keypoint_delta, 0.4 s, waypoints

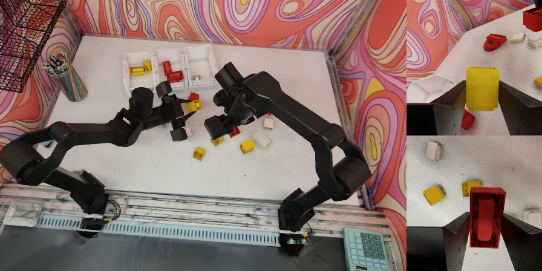R 102 676 395, -12 98 17, 87 2 50, 27. L -25 676 468, 81 29 51, 32 51 -80, 27. Camera 811, 2 88 47, 100 -2 0

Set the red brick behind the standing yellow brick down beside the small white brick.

R500501500523499514476499487 L491463639414569544432596501
